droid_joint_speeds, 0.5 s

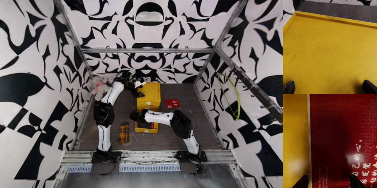R joints 62 124 91 -58 14 64, 232 28 25, 20 -12 -97, -8 -99 11, 53. L joints -15 118 113 -53 49 52, 439 50 235, 12 -81 -57, -99 -14 -1, 90. Camera -127 76 894, 63 -2 -78, -1 -100 2

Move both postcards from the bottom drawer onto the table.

[0.01, 0.01, 0.01, -0.01, 0.01, 0.01, 0.40, 0.00, -0.01, -0.01, 0.01, -0.01, -0.02, 0.00]
